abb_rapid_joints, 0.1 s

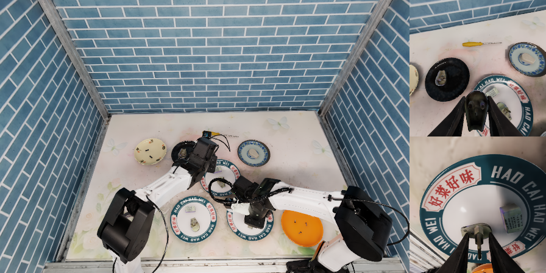R joints 45 93 53 -50 0 -20, 185 -122 28, 0 0 -100, 91 -42 0, 31. L joints -37 106 75 -14 -14 -13, 419 31 121, 67 -22 -70, -32 -95 -1, 36. Camera -78 74 899, 61 -5 -79, -10 -99 -1
T_ROB_R: MoveAbsJ [45.2,92.5,52.8,-49.8,0.5,-20.3], vmax, fine, tool0;
T_ROB_R: g_MoveTo 31.4;
T_ROB_L: MoveAbsJ [-37.4,106.4,74.7,-14.3,-13.7,-13.4], vmax, fine, tool0;
T_ROB_L: g_MoveTo 35.8;

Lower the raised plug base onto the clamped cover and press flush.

T_ROB_R: MoveAbsJ [45.2,92.7,52.9,-49.6,0.5,-19.9], vmax, fine, tool0;
T_ROB_R: g_MoveTo 32.0;
T_ROB_L: MoveAbsJ [-36.9,108.9,75.8,-16.8,-12.1,-14.7], vmax, fine, tool0;
T_ROB_L: g_MoveTo 31.0;
